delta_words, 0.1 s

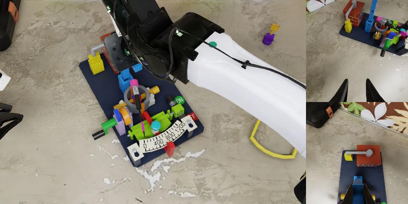R -52 500 394, -36 71 61, 86 0 51, 16. L -256 525 243, 46 68 57, 78 -1 -63, 28. Camera 709, 2 89 46, 100 -2 0

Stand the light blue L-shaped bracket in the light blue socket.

R right 0 tipaway 0 close 16 L right 0 open 1
